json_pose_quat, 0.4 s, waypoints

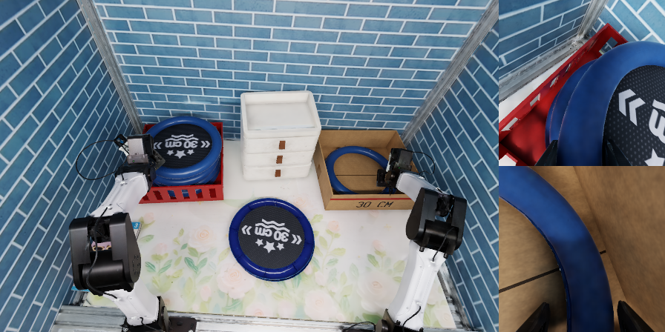R 562 -487 33, 51 -41 -75, -28 -91 31, 55. L 472 429 181, 70 32 -64, 64 -68 36, 36. Camera -76 72 885, 62 1 -79, 5 -100 3
{"right": {"position": [0.562, -0.487, 0.033], "rotation": [0.194, 0.932, -0.088, 0.294], "gripper": 0.055}, "left": {"position": [0.472, 0.429, 0.181], "rotation": [0.012, 0.812, 0.401, 0.423], "gripper": 0.036}}

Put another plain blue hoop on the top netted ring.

{"right": {"position": [0.562, -0.487, 0.032], "rotation": [0.197, 0.932, -0.086, 0.293], "gripper": 0.024}, "left": {"position": [0.472, 0.437, 0.174], "rotation": [0.004, 0.806, 0.417, 0.420], "gripper": 0.000}}
